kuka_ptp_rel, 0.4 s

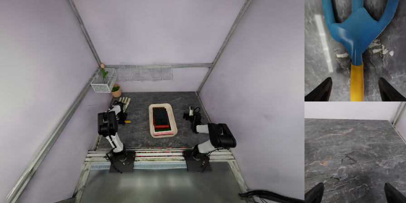R joints -3 89 20 43 0 -2, 378 -323 79, 90 -5 -43, -4 -100 4, 92. L joints 8 106 67 -52 -1 -81, 313 350 26, -3 -1 -100, 100 -2 -3, 69. Camera -110 62 879, 63 -1 -78, -1 -100 0

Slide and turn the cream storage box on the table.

L: PTP_REL {A1 -1.83, A2 -4.61, A3 12.77, A4 -16.66, A5 0.19, A6 1.20}
L: GRIP(70.3)
